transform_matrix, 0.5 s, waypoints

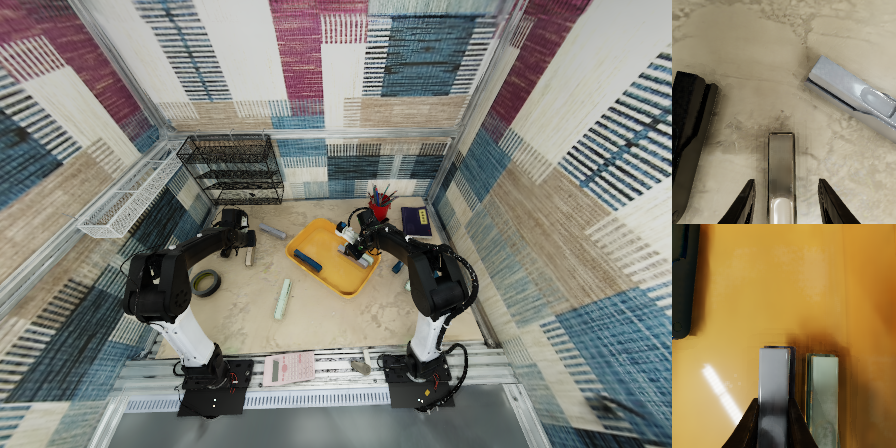R 395 -117 63, 25 46 -85, 78 -62 -11, 20. L 464 307 61, 52 5 -85, 10 -99 0, 44. Camera -49 -65 794, 63 0 -78, -2 -100 -1
right matrix: 0.578 0.776 0.251 0.395 0.632 -0.621 0.464 -0.117 0.516 -0.110 -0.850 0.063; gripper: 0.020
left matrix: 0.848 0.103 0.520 0.464 0.088 -0.995 0.054 0.307 0.523 0.000 -0.853 0.061; gripper: 0.044

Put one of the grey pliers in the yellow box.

right matrix: 0.591 0.776 0.222 0.395 0.639 -0.618 0.457 -0.120 0.492 -0.128 -0.861 0.042; gripper: 0.000
left matrix: 0.864 0.105 0.493 0.459 0.089 -0.994 0.056 0.310 0.496 -0.004 -0.868 0.037
